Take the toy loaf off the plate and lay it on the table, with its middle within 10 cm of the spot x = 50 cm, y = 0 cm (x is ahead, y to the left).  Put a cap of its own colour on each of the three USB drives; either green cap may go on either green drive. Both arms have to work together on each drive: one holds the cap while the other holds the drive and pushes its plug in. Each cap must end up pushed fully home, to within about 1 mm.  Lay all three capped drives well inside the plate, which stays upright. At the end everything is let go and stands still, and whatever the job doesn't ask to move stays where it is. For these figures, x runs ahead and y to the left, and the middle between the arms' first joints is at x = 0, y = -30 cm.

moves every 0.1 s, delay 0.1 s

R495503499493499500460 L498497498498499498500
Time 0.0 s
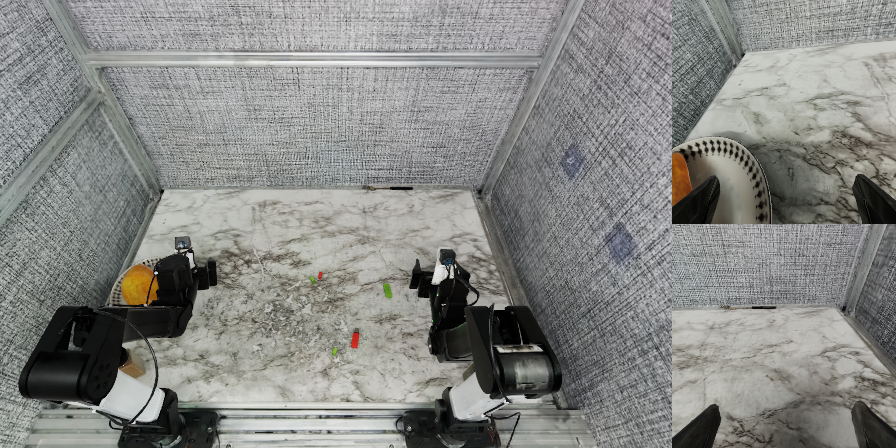C551 R567693377510521597600497490092 L402699382474543586597516521092

R489506497485498500460 L495493496495497497500
R484506497479497500461 L491486493492495494500
R482509497475497500480 L488478493491493492500
R484521494470498499490 L484478490489491491500
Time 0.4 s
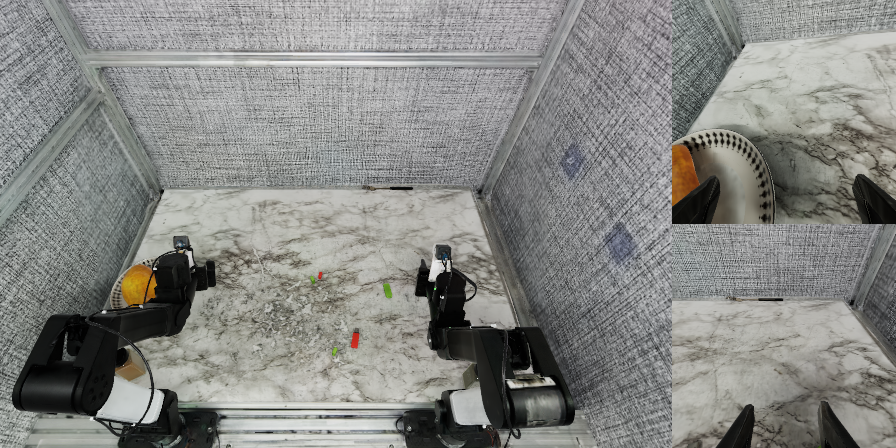C551 R563691378506530595600497494040 L400698381474548583596515522092

R485530489466499499500 L483486485485491490500
R486530486465499499500 L482495480482491489500
R486524485467500499500 L482498477481491488500
R486520485468499499500 L482499476481491488500
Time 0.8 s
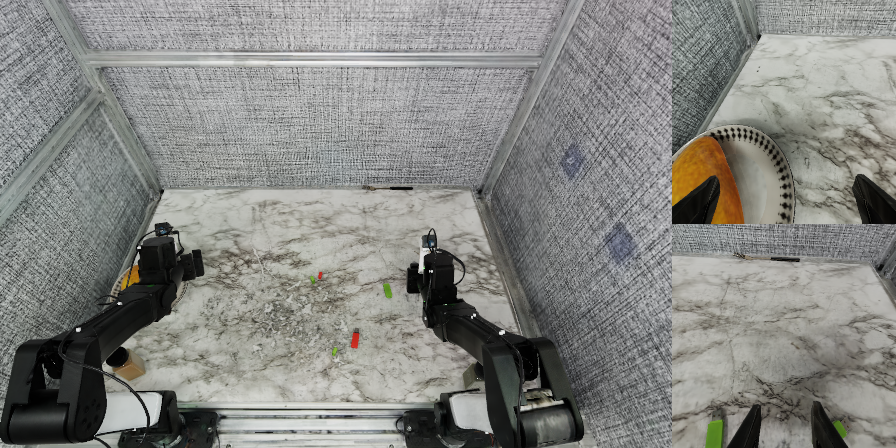C551 R556695377503555583600495500035 L395691379471559575595509530092

R485522485467499498500 L483498475482491488500
R486523483467499498500 L482499475483491488500
R485521482467499498500 L482500474483492488500
R484518481468498499500 L483502474483492488500
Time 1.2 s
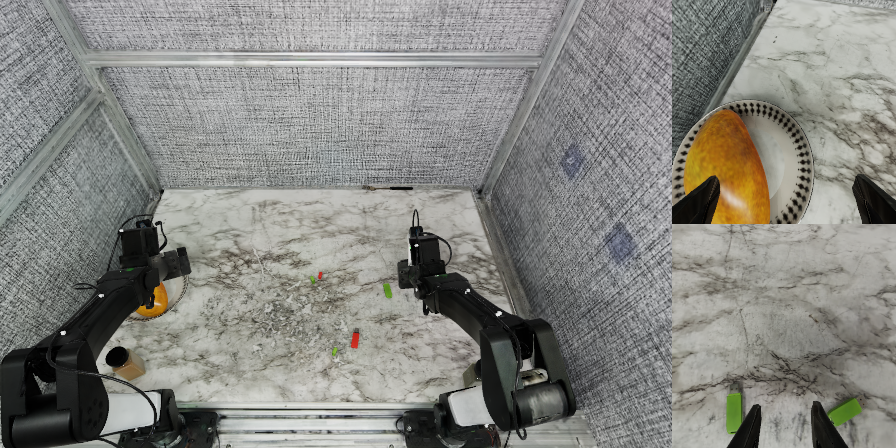C551 R551699377502576564600494504035 L388689373471573562593505537092

R483516481468498499500 L483504475483492488500
R483515480468498500500 L485507476483492488500
R483514479469498500500 L485507476483492489500
R489510480476499500500 L491505481487494491500
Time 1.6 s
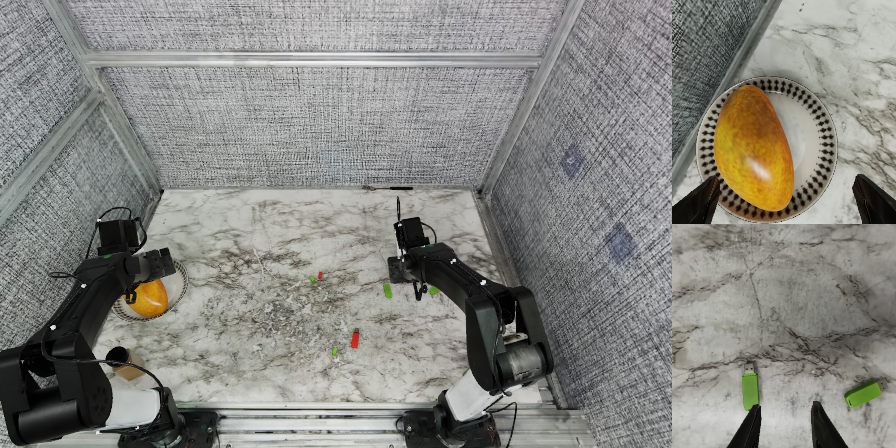C551 R546703376502590544600494508035 L382689368473582550590502544092

R490508480478499500500 L493503483489495492500
R491507481480499500500 L494503485490496492500
R490505486482499500500 L492501486491495493500
R491505486484499500500 L492500488492495494500
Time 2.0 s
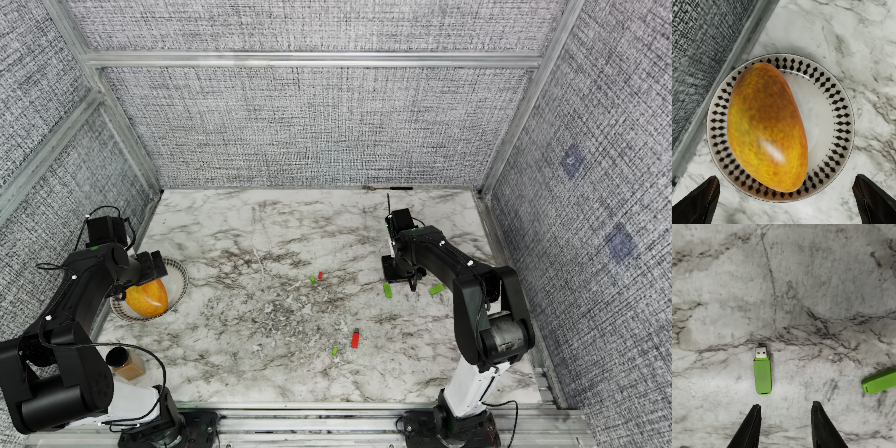C551 R543705373501597525599496511035 L378690364477589539587501549092

R491504486484499500500 L494500489493496495500
R491503487484499500500 L494499490493497495500
R491503488484499500500 L494499490493497495500
R491503486483499500500 L494499491493497495500
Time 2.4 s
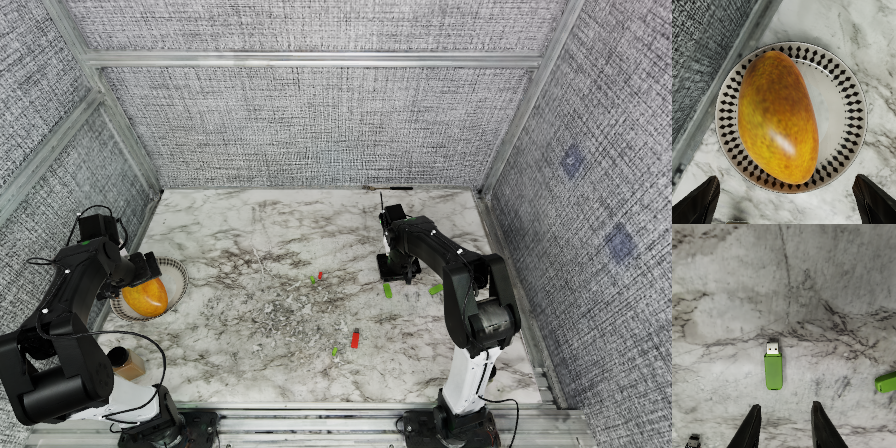C551 R540707373501599513599498513035 L376691361479592533585501553092

R494502486486499499500 L497499492495498496500
R496501487490499499500 L499499494496499497500
R499500487493500499500 L500499495497499498500
R499499489494500500500 L500498497
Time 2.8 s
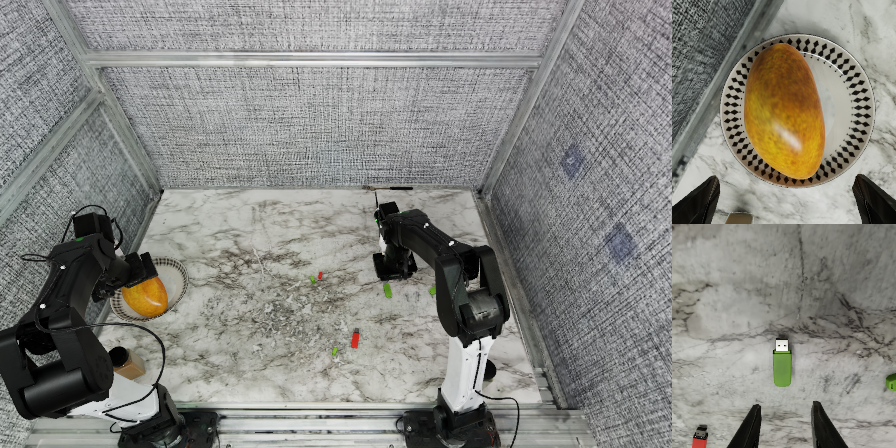C551 R538708372501600504599499514035 L374691360481594529584500555092

R499499491495500500500 L499498498
R499499492495500500500 L499498498
R499499494496500500500 L499498498
R499499496 L500499498
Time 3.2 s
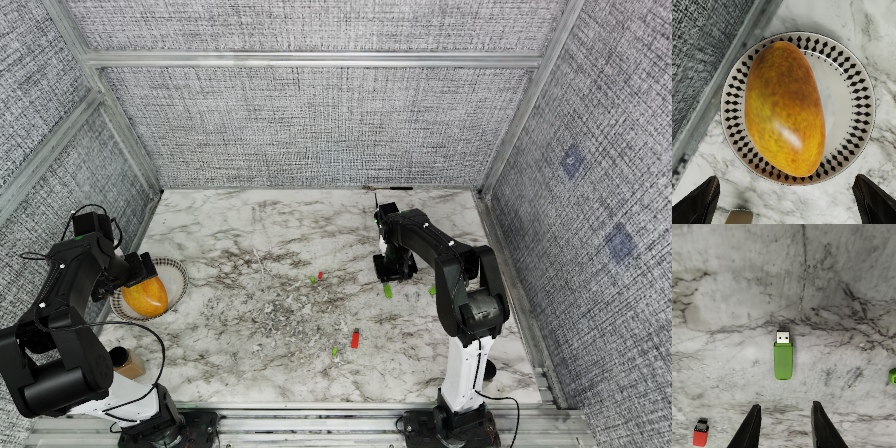C551 R538708370501600500599499514035 L374690359482594527584500555092

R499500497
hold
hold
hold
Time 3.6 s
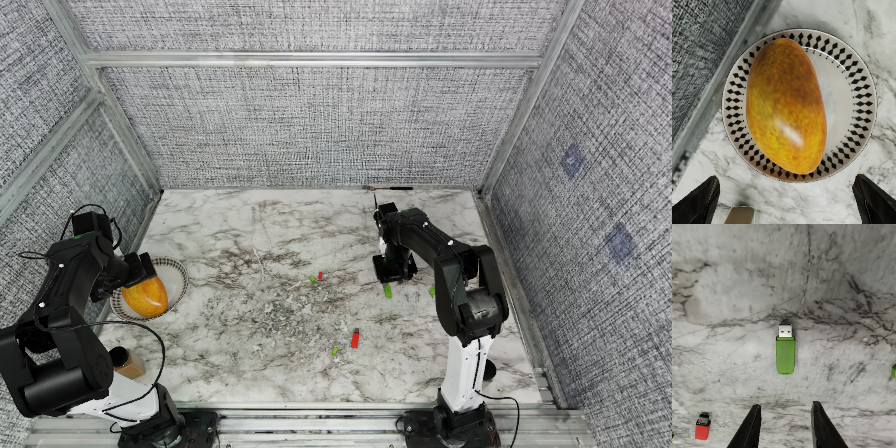C551 R538708369501600498599499514035 L374690359482595526583500555092

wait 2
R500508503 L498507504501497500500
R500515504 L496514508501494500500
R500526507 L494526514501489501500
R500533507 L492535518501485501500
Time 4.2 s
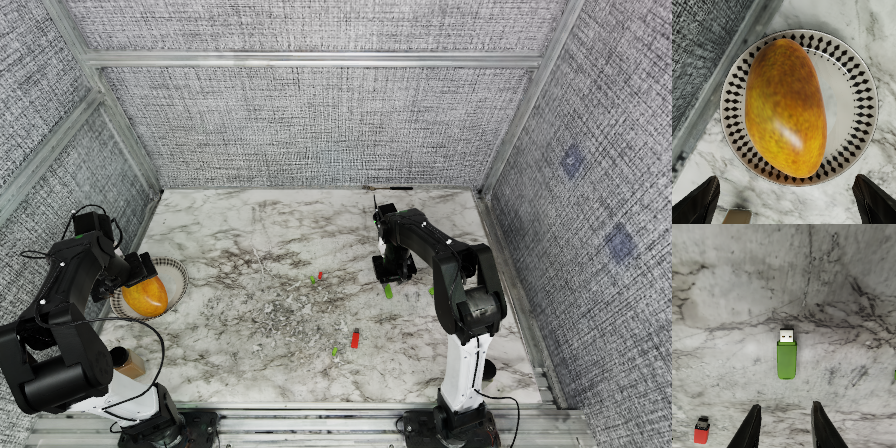C551 R537710370501600498599499514035 L373692360482595526582499558092

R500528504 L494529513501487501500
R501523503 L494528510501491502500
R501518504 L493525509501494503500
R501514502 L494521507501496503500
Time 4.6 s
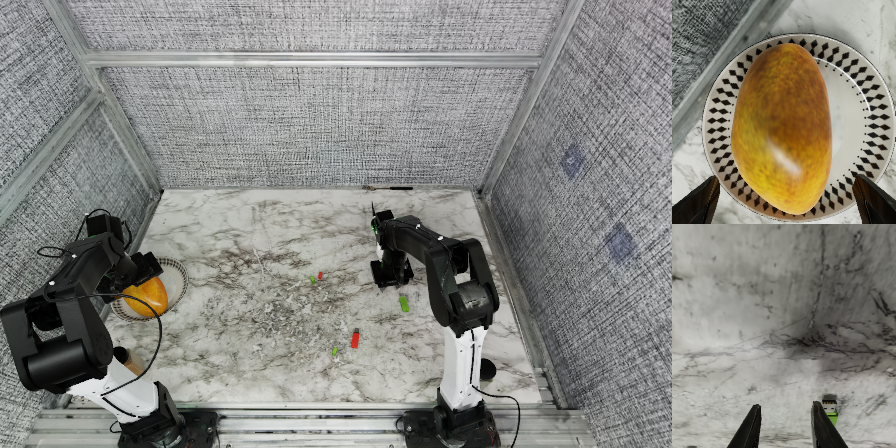C551 R537717371501600497599499514035 L372700364481595524575499566092

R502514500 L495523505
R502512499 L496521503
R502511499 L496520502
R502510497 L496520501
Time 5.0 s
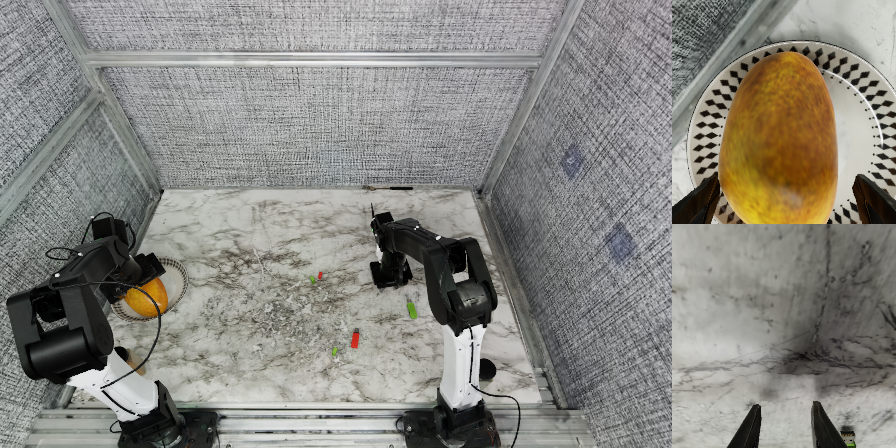C551 R537719372501600498599499514035 L370705367479595524574498568092

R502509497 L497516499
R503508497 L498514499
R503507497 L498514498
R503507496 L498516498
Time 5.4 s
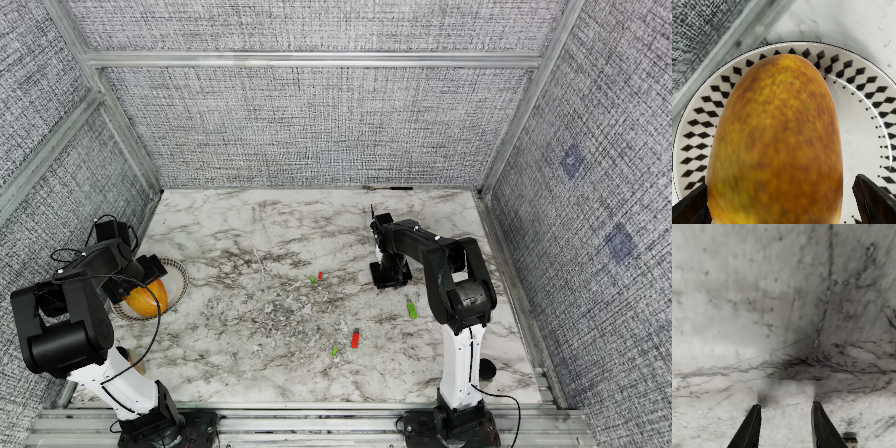C551 R537720372501600499599499515035 L370709368479595525574498568092

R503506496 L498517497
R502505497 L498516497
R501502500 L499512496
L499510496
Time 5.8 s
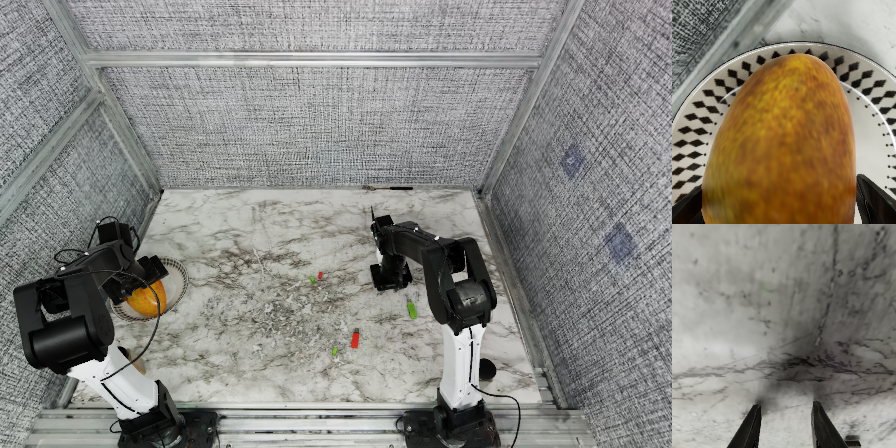C551 R537722371501600498599499515035 L369711369479594525573499568092

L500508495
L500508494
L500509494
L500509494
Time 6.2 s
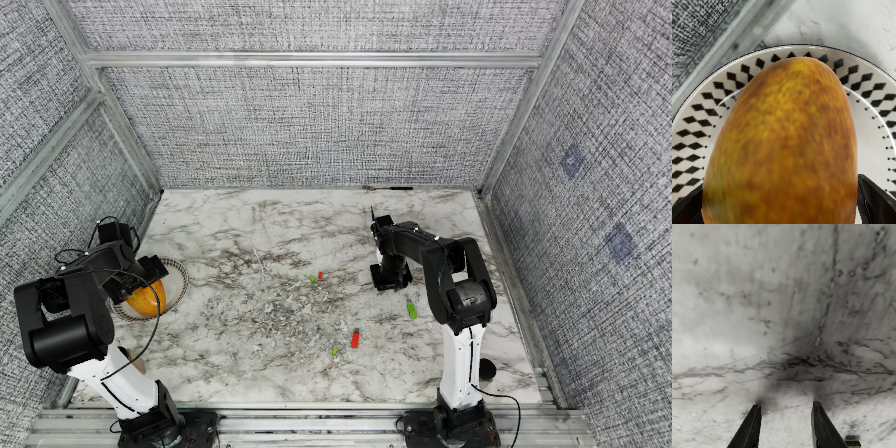C551 R537722371501600498599499515035 L369712369478594525573499568092

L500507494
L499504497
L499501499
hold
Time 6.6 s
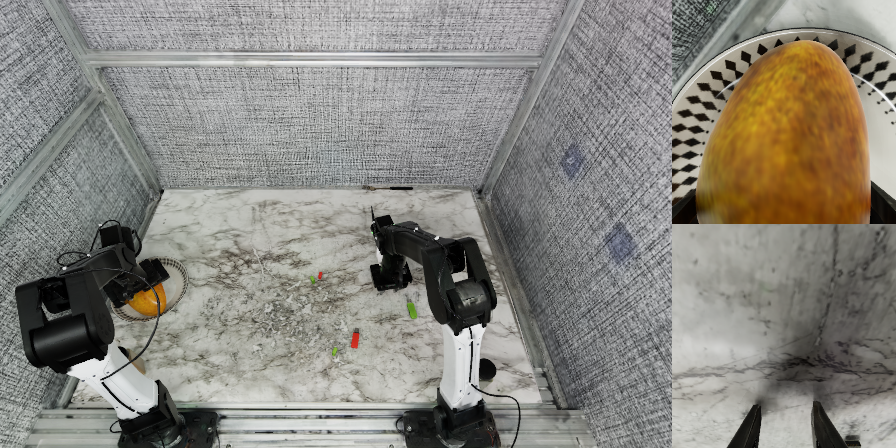C551 R537722371501600498599499515035 L369713368478595524573500568092

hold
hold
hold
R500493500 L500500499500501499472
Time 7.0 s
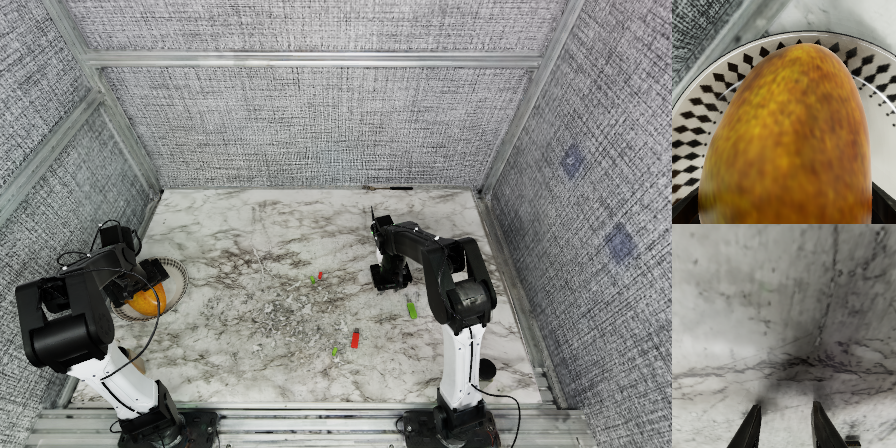C551 R537722371501600498599499515035 L369713368478594524573500568092

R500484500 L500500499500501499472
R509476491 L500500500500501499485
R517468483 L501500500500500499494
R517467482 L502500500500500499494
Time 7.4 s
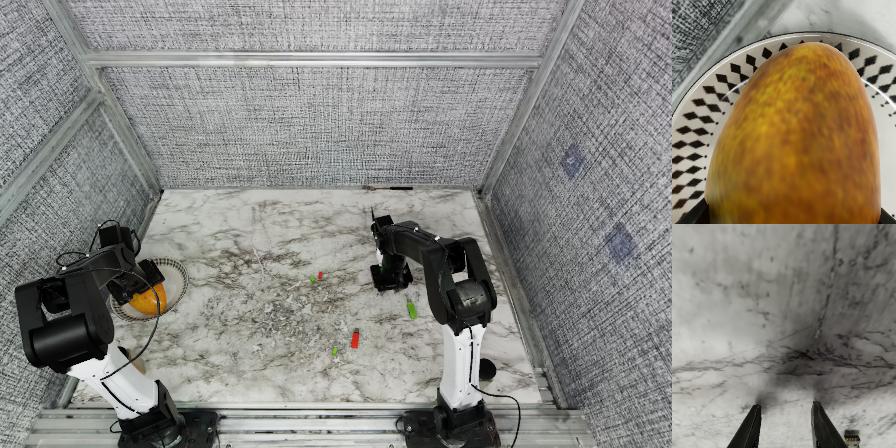C551 R538720370501600497599499514035 L369713368477594524573500568070

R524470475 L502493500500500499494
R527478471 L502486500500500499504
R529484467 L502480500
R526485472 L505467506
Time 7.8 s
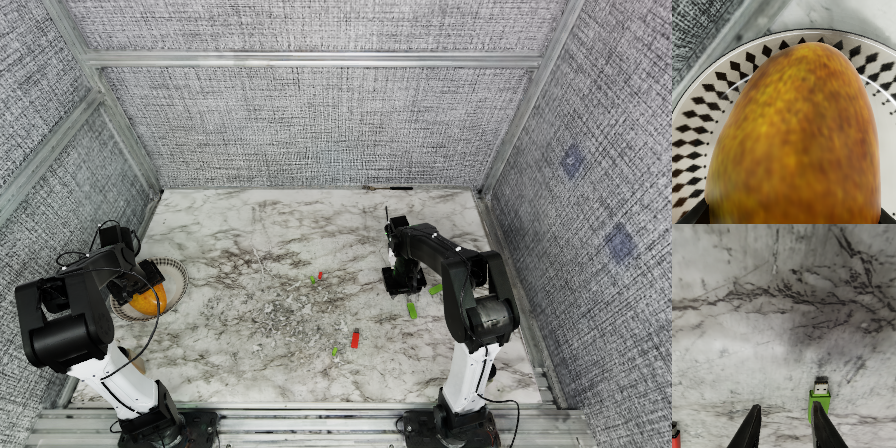C551 R545714362501600498599500512035 L369713367478595523573501568070

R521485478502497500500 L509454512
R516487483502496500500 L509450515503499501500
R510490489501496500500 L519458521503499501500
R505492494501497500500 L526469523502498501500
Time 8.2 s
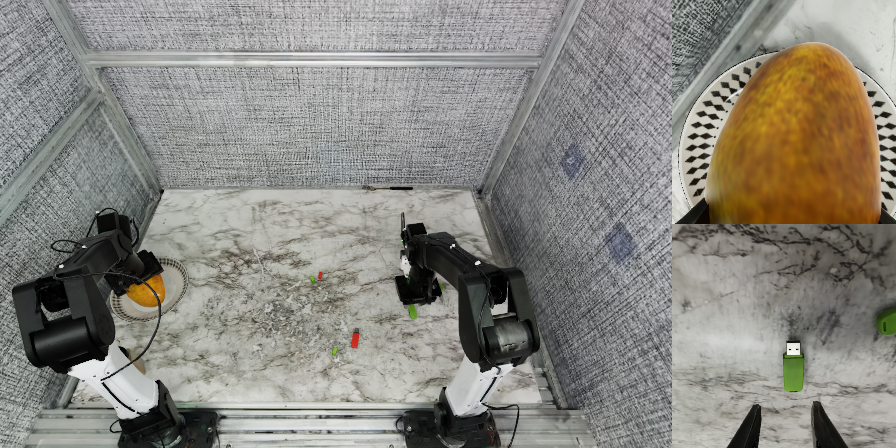C551 R551711356500600498599500512035 L371705371479595522574500567070

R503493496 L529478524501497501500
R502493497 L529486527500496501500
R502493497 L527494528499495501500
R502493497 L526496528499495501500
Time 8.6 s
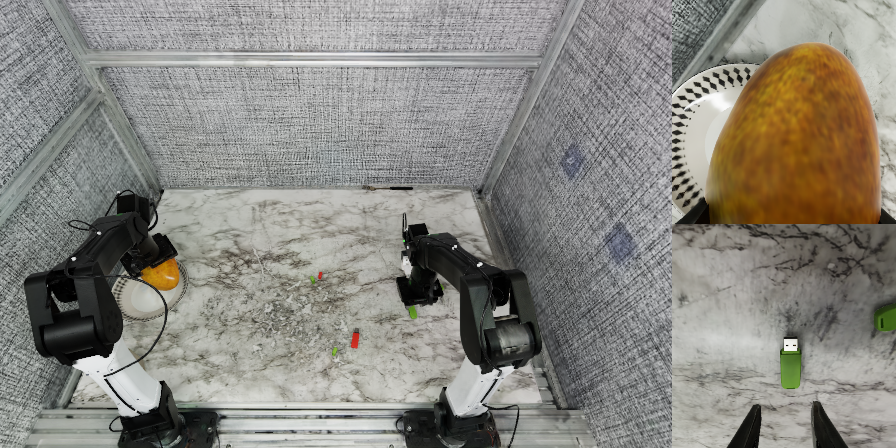C551 R552711355500600498599500513035 L379699378479595525575499566070

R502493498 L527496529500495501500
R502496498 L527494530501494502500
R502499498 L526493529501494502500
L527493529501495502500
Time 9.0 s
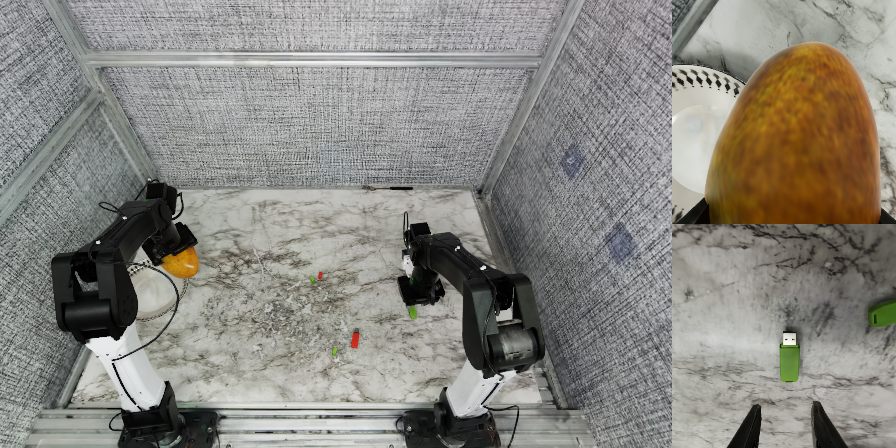C551 R552709355500600499599500515035 L391700389480595523574500567070

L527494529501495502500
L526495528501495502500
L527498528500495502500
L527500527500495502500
